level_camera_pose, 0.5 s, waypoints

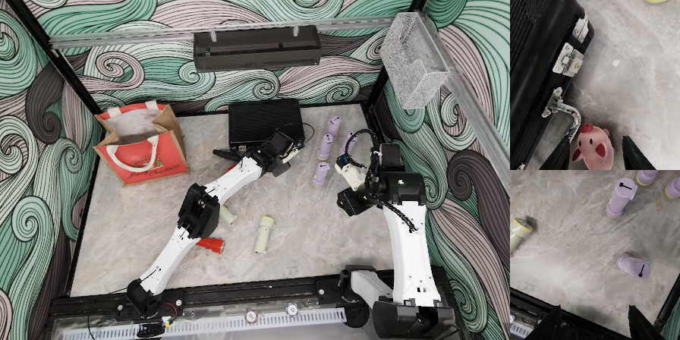R 247 749 340, -18 93 32, 88 0 48, 60. L 73 942 587, 26 80 53, 52 35 -78, 46. Camera 979, -2 87 50, 100 2 0
R562687335482593532588500548060 L518736397526580553552535422046

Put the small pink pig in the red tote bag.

L517738397524582552552534422047
